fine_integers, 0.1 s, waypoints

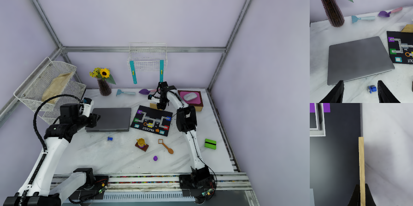R 510 -99 35, 14 31 -94, 96 -29 4, 5. L 298 281 235, 73 -16 -67, -22 -98 0, 48. Camera -130 -54 881, 63 -1 -78, -1 -100 1
50988,-9902,3513,-23532,-17542,-4533,457,29763,28075,23539,27723,-3001,12383,4771

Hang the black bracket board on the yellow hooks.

49976,-10890,6513,-23527,-17640,-4526,0,29786,28027,23522,27715,-3114,12360,4786
